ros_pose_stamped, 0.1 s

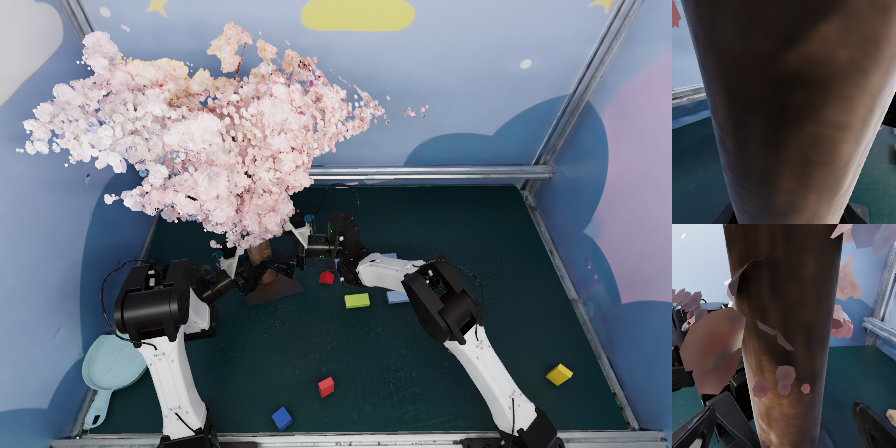R 419 204 148, 3 100 2, 100 -3 -2, 95. L 422 230 93, 66 -75 -2, -75 -66 0, 51. Camera -112 56 876, 63 -1 -77, -1 -100 0
right_pose: {position: {x: 0.4188, y: 0.2040, z: 0.1479}, orientation: {x: -0.506, y: -0.482, z: -0.509, w: 0.502}}
right_gripper: {position: 0.0955}
left_pose: {position: {x: 0.4222, y: 0.2305, z: 0.0925}, orientation: {x: 0.652, y: -0.295, z: 0.636, w: 0.288}}
left_gripper: {position: 0.0514}

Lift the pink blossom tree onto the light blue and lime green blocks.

right_pose: {position: {x: 0.4223, y: 0.2153, z: 0.1442}, orientation: {x: -0.514, y: -0.478, z: -0.511, w: 0.496}}
right_gripper: {position: 0.0956}
left_gripper: {position: 0.0098}
